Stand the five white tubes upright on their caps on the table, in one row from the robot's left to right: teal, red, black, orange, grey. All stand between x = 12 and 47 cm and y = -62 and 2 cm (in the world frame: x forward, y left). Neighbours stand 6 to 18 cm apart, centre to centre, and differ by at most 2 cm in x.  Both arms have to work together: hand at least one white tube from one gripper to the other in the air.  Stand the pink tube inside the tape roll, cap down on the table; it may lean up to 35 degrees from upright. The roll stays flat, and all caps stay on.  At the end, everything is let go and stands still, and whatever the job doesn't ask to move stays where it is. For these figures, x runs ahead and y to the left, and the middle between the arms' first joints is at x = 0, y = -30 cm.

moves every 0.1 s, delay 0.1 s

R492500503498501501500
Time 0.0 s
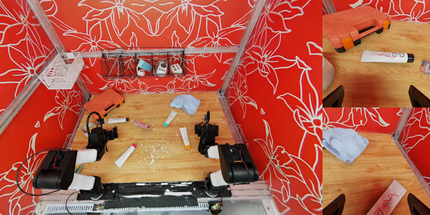C551 R570703382523539589597483483094 L410707380493546588599496510094

R485501506496502503500
R472501511493504505493
R466501514490507508493
R468505512488509508500
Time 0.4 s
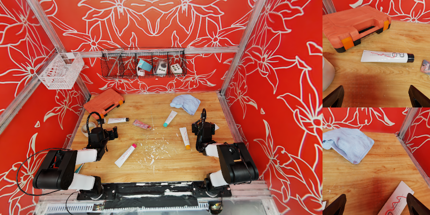C551 R560701386519543588598486485087 L410707380493546588599496510094

R471510509486511508492
R472514506483513508492
R471514505483513508500
R469511504483513508493
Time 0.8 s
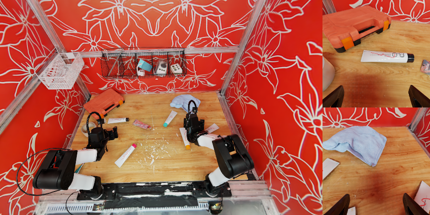C551 R549701391519553582598492482080 L410707380493546588599496510094

R470512502483514508493
R470512502483513507500
R469512501483513506492
R469511499483513506492
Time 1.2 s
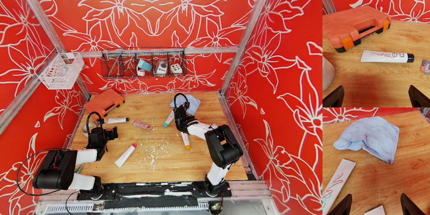C551 R534702397519567571597500474070 L410707380493546588599496510094

R468510499483513505500
R467509498483513505500
R468510496484513504500
R471511493484511504500
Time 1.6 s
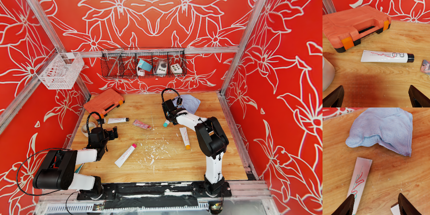C551 R522702401520576562594504466066 L410707380493546588599496510094

R480511489486509502500
R485511489487508501500
R488510490489507500500
R488509492490506500500
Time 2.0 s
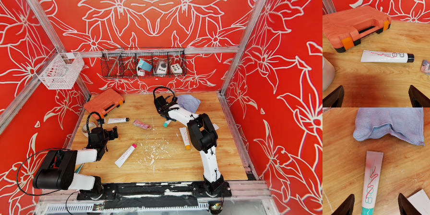C551 R513703403520582553591505458066 L410707380493546588599496510094

R490508491491505500500
R492508491492505499500
R493507492493504499500
R495507492494503498500
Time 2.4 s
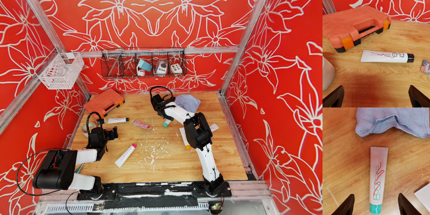C551 R509704403520585548589505454066 L410707380493546588599496510094

R496508493494503498500
R497510494494503498500
R497510496494503499500
R499509494495502498500
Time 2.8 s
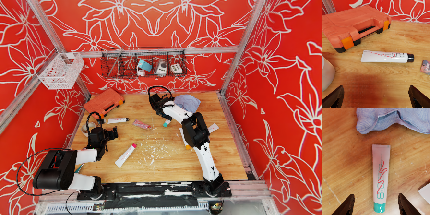C551 R507705404520587545587505452066 L410707380493546588599496510094

R500507493496502498500
R502505493496501498500
R501504494497501498500
R501504494497501497500
